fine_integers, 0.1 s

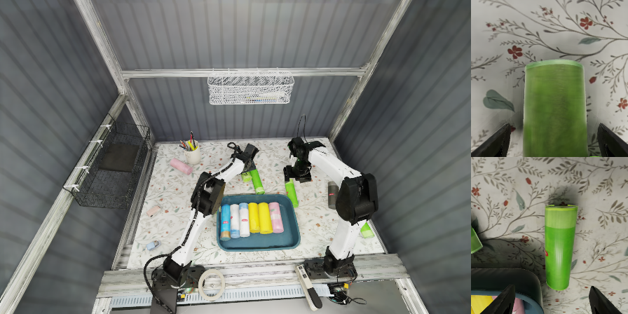R 360 -220 117, 5 2 -100, -4 -100 -2, 71. L 516 11 28, 52 -4 -86, 22 -96 17, 77. Camera -124 90 908, 63 -4 -77, -6 -100 0
36003,-21992,11726,-31214,669,-706,7149,51593,1055,2797,28990,3889,7991,7729

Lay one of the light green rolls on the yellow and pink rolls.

35121,-22561,11370,-31241,560,23,7199,51605,1046,2774,28974,3901,8002,7752
